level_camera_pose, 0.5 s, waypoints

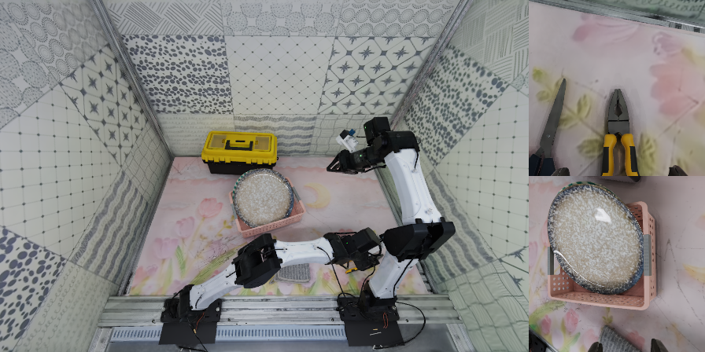R 246 575 505, -57 77 29, 82 51 27, 30. L 391 792 282, 73 65 19, 26 0 -97, 55. Camera 882, 0 77 63, 100 -1 0
R561644376443577529582551527030 L598698320573565519526500403055

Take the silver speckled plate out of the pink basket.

L559686331564575519536493407055
